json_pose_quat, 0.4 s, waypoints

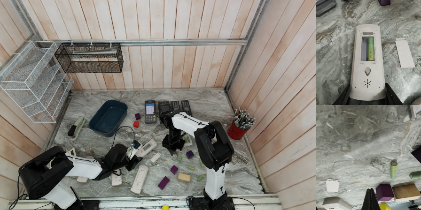R 239 -144 45, -28 5 -96, -44 -89 8, 0. L 243 41 16, 51 -58 -64, -75 -66 0, 48. Camera -138 -68 891, 64 -1 -77, -2 -100 -1
{"right": {"position": [0.239, -0.144, 0.045], "rotation": [0.007, 0.963, -0.230, -0.142], "gripper": 0.000}, "left": {"position": [0.243, 0.041, 0.016], "rotation": [0.176, 0.824, -0.373, 0.388], "gripper": 0.048}}

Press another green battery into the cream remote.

{"right": {"position": [0.234, -0.186, 0.061], "rotation": [-0.015, 0.984, -0.121, -0.126]}, "left": {"position": [0.242, 0.041, 0.015], "rotation": [0.174, 0.826, -0.369, 0.389], "gripper": 0.041}}
